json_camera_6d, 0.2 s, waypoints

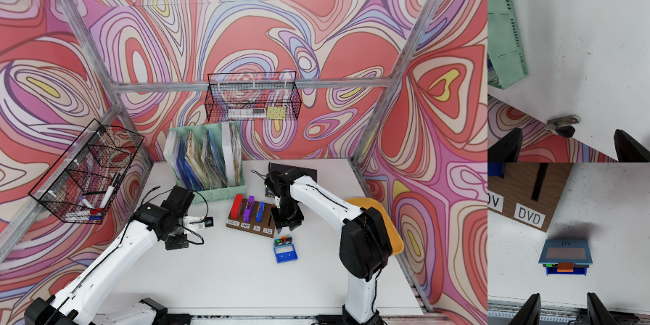R 150 244 769, 3 80 60, 99 -12 10, 41. L -219 229 725, -11 37 92, 13 92 -36, 85. Camera 843, -3 -70 -71
{"right": {"position": [0.150, 0.244, 0.769], "rotation": [-0.156, -0.591, 0.792, 0.987, -0.122, 0.104], "gripper": 0.041}, "left": {"position": [-0.219, 0.229, 0.725], "rotation": [0.985, -0.081, 0.151, 0.131, 0.924, -0.360], "gripper": 0.085}}

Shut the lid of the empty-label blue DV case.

{"right": {"position": [0.153, 0.247, 0.766], "rotation": [-0.145, -0.572, 0.807, 0.988, -0.127, 0.087], "gripper": 0.040}, "left": {"position": [-0.217, 0.233, 0.736], "rotation": [0.984, -0.098, 0.147, 0.147, 0.918, -0.369], "gripper": 0.086}}
